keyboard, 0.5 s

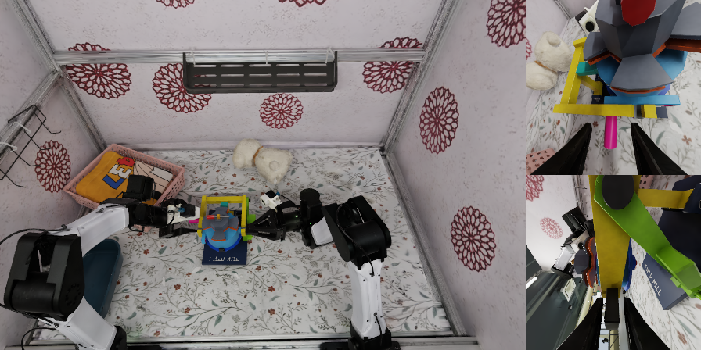R -29 782 453, -98 3 -21, 1 100 7, 26. L -215 783 481, 72 65 26, 5 33 -94, 52. Camera 900, 0 76 65, 100 0 0

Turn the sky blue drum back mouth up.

R> x1 L> x49
